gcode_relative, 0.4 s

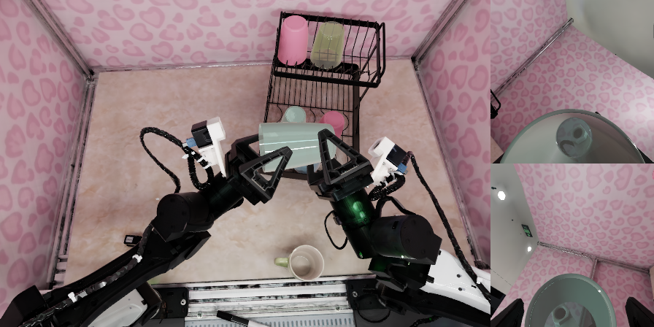R 242 -74 412, 86 41 29, 31 0 -95, 90. L 240 -8 418, 47 -76 46, -74 -6 67, 77. Camera 27 52 860, 38 -1 -93, -4 -100 -1

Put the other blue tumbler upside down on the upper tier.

T1 G91 G1 X0.4 Y0.4 Z0.2 A0.1 B0.1 C0.1 S31.3
T2 G91 G1 X0.1 Y0.5 Z0.3 A0.1 B-0.1 C0.1 S36.0
